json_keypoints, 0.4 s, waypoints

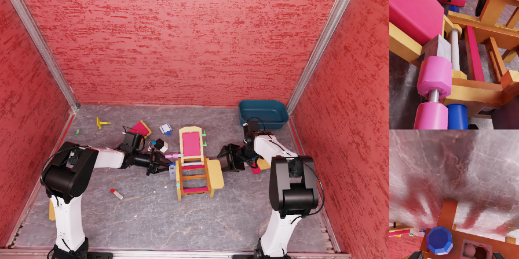R 356 -178 72, 9 63 -77, -97 -13 -22, 51. L 351 34 54, -1 -93 -36, -96 -9 26, 18. Camera -117 -55 872, 63 -1 -78, 1 -100 2
{"right": {"points": [345.3, -253.6, 165.0, 390.0, -173.6, 79.9, 321.7, -182.7, 64.7]}, "left": {"points": [352.1, 146.1, 96.4, 333.4, 32.2, 58.6, 369.5, 35.7, 48.8]}}

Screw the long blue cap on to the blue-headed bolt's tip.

{"right": {"points": [318.6, -260.3, 154.1, 395.7, -174.7, 104.9, 341.1, -182.3, 58.6]}, "left": {"points": [352.9, 145.0, 97.5, 340.0, 31.5, 57.6, 370.1, 35.1, 49.9]}}
